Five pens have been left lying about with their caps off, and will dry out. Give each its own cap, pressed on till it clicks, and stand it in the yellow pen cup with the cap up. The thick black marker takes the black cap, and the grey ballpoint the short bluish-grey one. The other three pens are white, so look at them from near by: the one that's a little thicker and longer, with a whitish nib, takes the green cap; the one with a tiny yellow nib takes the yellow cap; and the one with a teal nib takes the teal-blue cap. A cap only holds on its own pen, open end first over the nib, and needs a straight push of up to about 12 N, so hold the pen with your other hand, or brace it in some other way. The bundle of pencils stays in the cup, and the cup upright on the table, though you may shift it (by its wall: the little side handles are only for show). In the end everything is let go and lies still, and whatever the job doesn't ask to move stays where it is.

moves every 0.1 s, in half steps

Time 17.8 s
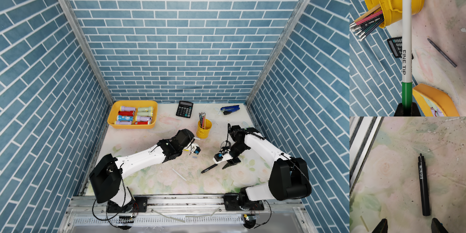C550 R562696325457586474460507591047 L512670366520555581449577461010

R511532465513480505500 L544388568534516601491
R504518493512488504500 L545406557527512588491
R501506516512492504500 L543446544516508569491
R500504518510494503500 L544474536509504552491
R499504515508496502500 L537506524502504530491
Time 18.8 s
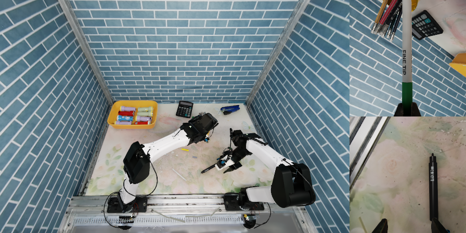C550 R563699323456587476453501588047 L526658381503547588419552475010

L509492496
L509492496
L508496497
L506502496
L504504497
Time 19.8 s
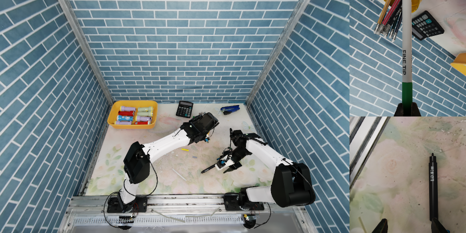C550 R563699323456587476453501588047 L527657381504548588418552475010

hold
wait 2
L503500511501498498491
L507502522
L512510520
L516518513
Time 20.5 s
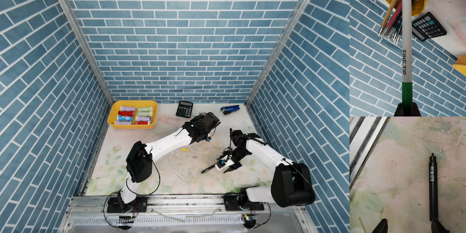C550 R563699323456587476453501588047 L529657382504548588418552476010

L520526508499500502491
L528528507499502502491
L537544512497502505491
L546560515496502507491
L548576516495502509491
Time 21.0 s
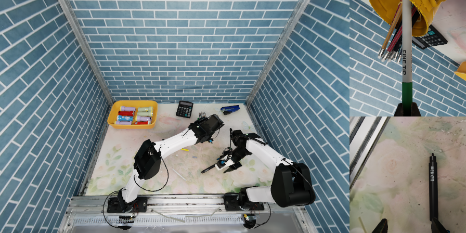C550 R563699323456587476453501588047 L536667385503550586416548475010

L544584516495502511491
L538578513495502509491
L537568512496502507491
L523548512
L514534512499500502491
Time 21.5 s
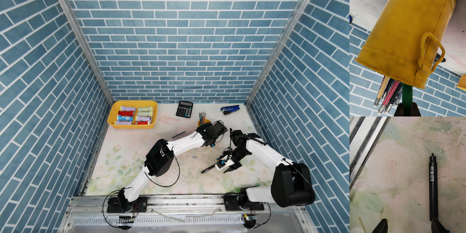C550 R563699323456587476453501588047 L543683387501554584412540474010

L504516509
L503504508
L501500507
L499498506
L499500506
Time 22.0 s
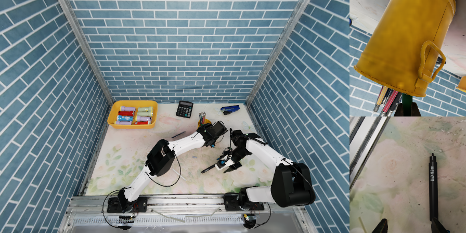C550 R563699323456587476453501588047 L543684387501554584412540475010

L499502506
L499502506
L500502504
hold
hold
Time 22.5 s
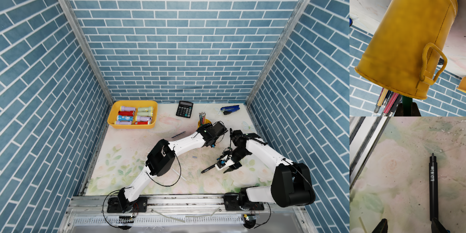C550 R563699323456587476453501588047 L544685387501554584412541475010

hold
hold
L500498500500500500514
L500498500500498500514
L500498500500498500512
hold
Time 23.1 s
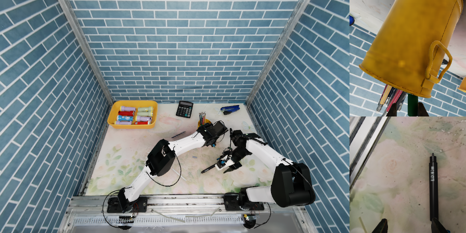C550 R563699323456587476453501588047 L545684388502553584413542475023

L494506499
L493506496
L488504489498496504500
L480502483497492505500
L480500469495494506500
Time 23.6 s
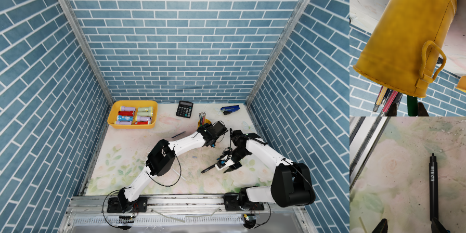C550 R563699323456587476453501588047 L543685387499555584412540473023

L482494457492496507500
L482488443480504503500
L476480436471508499500
L445472440460508495500
L417464446452508493500
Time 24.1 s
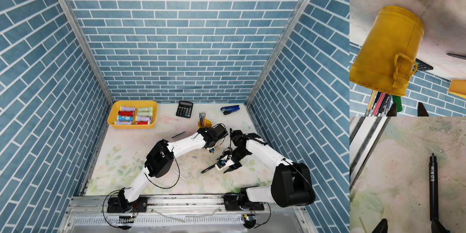C550 R563699323456587476453501588047 L541687379498564577410533470023

L376470452440502494525
L344482463433496495525
L330494451426492491513
L333500428421492489500
L361512411416496480500
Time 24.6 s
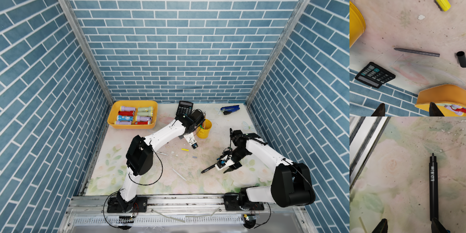C550 R563699323456587476453501588047 L509683375498590544415522451047

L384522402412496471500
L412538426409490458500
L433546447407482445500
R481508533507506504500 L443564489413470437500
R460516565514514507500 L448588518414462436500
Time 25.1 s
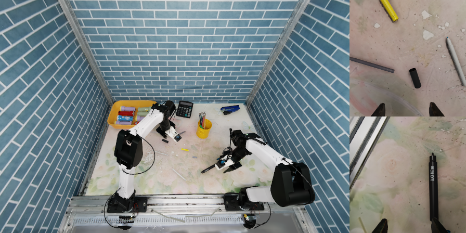C550 R563700324456587476454501589047 L487693373519598499433512427047

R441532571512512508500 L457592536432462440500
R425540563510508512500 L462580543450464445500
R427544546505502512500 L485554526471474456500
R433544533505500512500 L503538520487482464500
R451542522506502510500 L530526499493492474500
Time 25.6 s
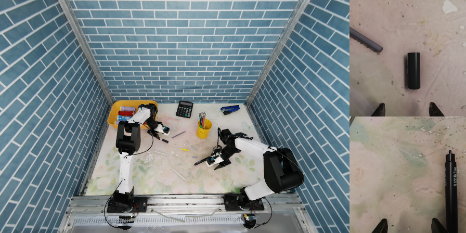C550 R553709330456587477455501589047 L476711383542589484454506411047

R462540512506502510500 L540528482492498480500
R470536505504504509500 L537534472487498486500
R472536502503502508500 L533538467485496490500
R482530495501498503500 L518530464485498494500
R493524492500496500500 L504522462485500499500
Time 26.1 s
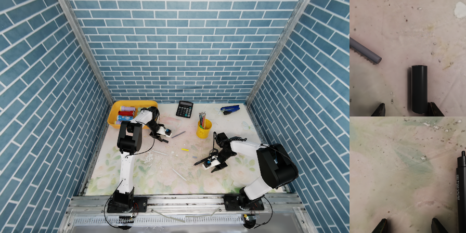C550 R551716329456586476455502589047 L479716382545588483455506411047

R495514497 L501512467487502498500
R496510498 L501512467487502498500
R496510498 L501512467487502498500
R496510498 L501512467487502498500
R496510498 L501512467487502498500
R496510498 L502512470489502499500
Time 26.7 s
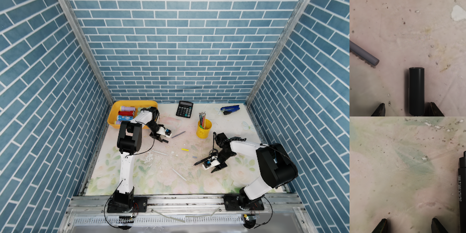C550 R551716329456586476455502589047 L479716381546587482455505411047

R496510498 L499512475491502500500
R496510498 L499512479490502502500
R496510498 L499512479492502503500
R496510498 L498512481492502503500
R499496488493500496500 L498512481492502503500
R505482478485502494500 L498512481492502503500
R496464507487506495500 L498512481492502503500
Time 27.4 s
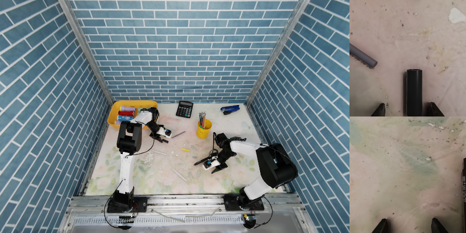C550 R551716328457586473455505589047 L480717381546587482456505411047

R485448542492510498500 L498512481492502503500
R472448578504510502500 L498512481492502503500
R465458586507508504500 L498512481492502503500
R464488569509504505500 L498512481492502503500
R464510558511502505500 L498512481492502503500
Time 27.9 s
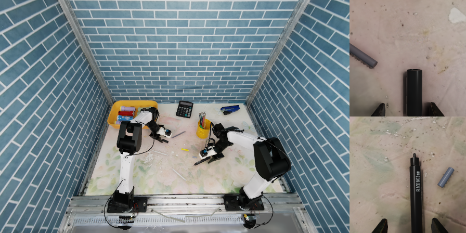C550 R547710341455586477458503591047 L480717381546587482456505411047

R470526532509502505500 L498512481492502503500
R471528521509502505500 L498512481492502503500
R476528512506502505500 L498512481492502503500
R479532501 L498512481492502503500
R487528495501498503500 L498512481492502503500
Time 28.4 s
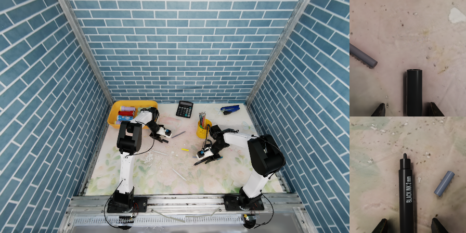C550 R544716342455587478459501591047 L480717381546587482456505411047

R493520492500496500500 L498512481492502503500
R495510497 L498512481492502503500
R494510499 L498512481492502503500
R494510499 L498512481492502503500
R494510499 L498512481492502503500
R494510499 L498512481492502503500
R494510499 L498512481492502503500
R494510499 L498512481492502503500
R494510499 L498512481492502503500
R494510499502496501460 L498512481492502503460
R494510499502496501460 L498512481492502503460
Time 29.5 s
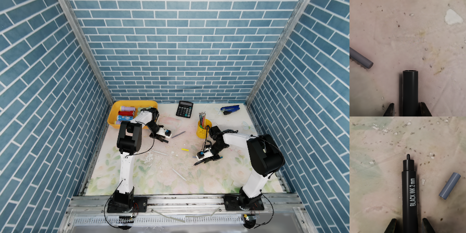C550 R544716342455586477458502591020 L479717379546586480456503410021

R493508501502496501473 L501510489496502500473
R495508502504496502486 L503510495497502501486
R494508504504496502487 L501510494497502501486
R494506504504496502487 L501510494497502501486
R500494487495500497490 L499502502500500504490
R504482471483504494490 L495494506501496507490
R503452468471514492490 L503472533520488513490
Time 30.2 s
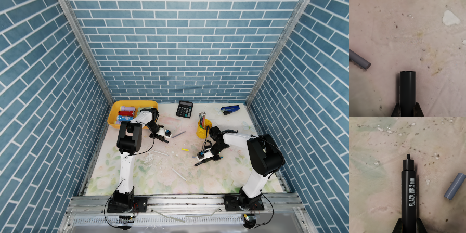C550 R545716339456586474459507591014 L479717379546587479456502410014

R498422472463526490490 L510450559541480521490
R483382507463540492490 L540400575576464519490
R472360528461552493490 L564354589605452514490
R462356548465556498490 L582310533620442490490
R457368554466558501490 L592280491627438466490
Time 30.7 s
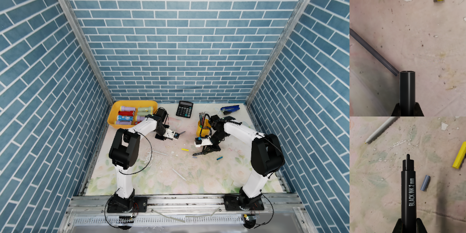C550 R541698346454584472479521596014 L487707379533593516466527410014

R459410540470546502490 L570308434611444447490
R464444526474536502490 L554334420597450433490
R471474499479522502490 L533386431571462435490
R475488487483512503490 L521420446552472443490
R479492485489506503490 L524436479534480456490
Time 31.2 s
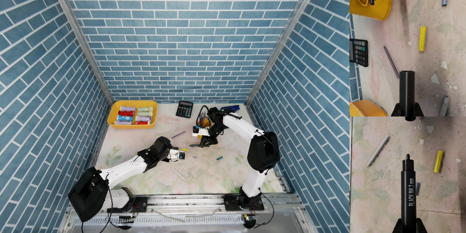C550 R537688352450582472500532595014 L495694351544566561492570429014

R480492490493502505490 L527446496524488467490
R485492494495502506490 L526438515521490472490
R487492495496502507490 L519440521517492475490
R486492497496502507490 L514440521515494479490
R486492497496502507490 L513442518514494480490
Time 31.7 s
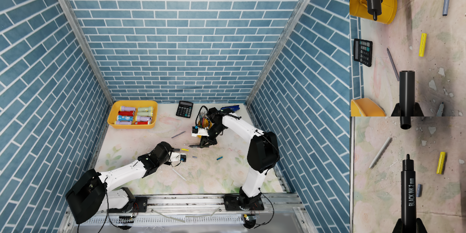C550 R536687352450581471501534594014 L496694349545562564497573432014

R488492496497500505490 L513444518514496480490
R490494497 L513444518514496480490
R494496499 L512450515514498482490
R497498501 L510462512509498487490
R500498504 L505478507505498494490
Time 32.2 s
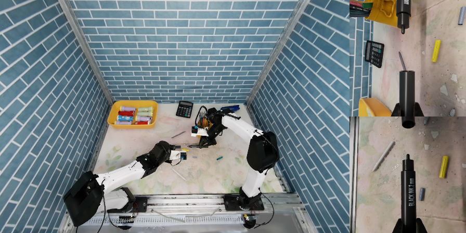C550 R535687351448580470500535594014 L498688351548555568504577436014

R501498503 L503490504
R500498504 L501494503
R501498503 L501494503
L503494504
L504494502
